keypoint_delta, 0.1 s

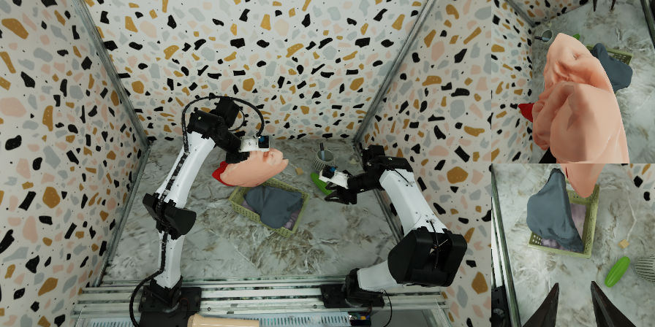R 299 676 422, -56 80 20, 30 -2 95, 44. L 18 572 502, 57 80 21, -6 29 -95, 12. Camera 875, 0 77 64, 100 0 0

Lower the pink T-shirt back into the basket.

R531506490476479495476483504 L523509502499499509497506486
